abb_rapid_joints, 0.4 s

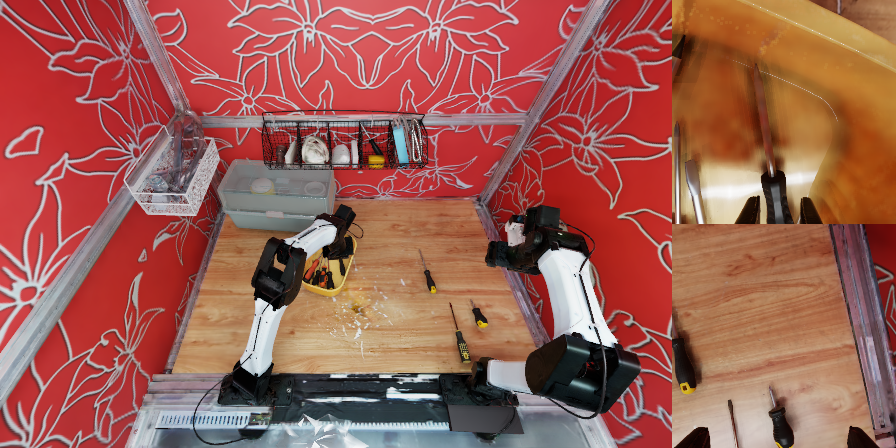R joints -16 77 75 -63 -2 -3, 292 -394 215, 41 -11 -91, -24 -97 1, 70. L joints -28 128 101 -49 2 -32, 424 68 40, 19 -13 -97, 3 -99 14, 21. Camera -124 78 890, 64 1 -77, 0 -100 -1
T_ROB_R: MoveAbsJ [-15.9,76.6,74.6,-63.4,-1.9,-3.0], vmax, fine, tool0;
T_ROB_R: g_MoveTo 70.2;
T_ROB_L: MoveAbsJ [-28.4,128.2,100.9,-48.8,1.6,-31.8], vmax, fine, tool0;
T_ROB_L: g_MoveTo 21.0;

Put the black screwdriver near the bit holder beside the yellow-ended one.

T_ROB_R: g_MoveTo 70.4;
T_ROB_L: MoveAbsJ [-28.3,130.5,99.1,-46.6,1.5,-31.1], vmax, fine, tool0;
T_ROB_L: g_MoveTo 21.6;
